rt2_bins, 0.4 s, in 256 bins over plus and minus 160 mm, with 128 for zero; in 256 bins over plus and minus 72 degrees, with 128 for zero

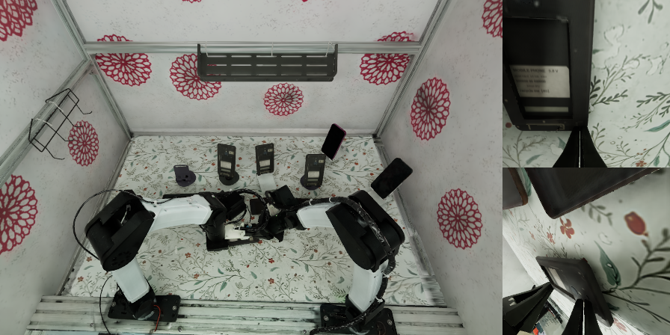R 244 -5 20, -4 70 -71, -24 -70 -67, 1. L 201 116 19, 0 5 -100, -98 -22 -1, 1. Camera -148 -35 867, 63 5 -78, 6 -100 -2

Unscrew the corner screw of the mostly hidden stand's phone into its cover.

0 128 128 128 128 128 128 250 127 127 128 128 127 186 255
